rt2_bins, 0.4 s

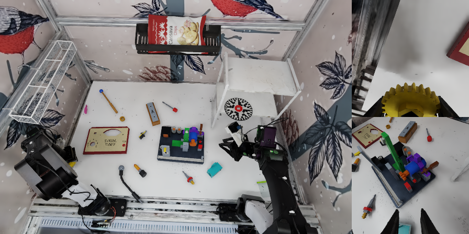R 247 -211 179, 45 68 -58, 75 -64 -16, 27. L 179 497 54, 1 0 -100, 46 -89 1, 63. Camera -108 -19 932, 54 2 -84, 4 -100 0

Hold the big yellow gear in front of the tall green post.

0 119 154 129 100 103 135 178 135 88 149 116 130 132 197
